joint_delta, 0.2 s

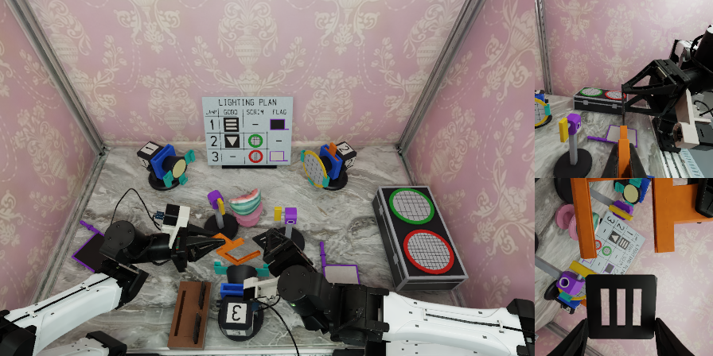R joints 76 53 41 -14 53 -95, 198 -73 266, 91 33 -26, 7 51 86, 59. L joints -23 67 23 56 61 -17, 202 53 269, 8 -99 9, -99 -7 12, 8. Camera -127 -39 879, 63 -1 -77, -1 -100 1

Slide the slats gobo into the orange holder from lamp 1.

R502503498520506502458 L499502496501501499492
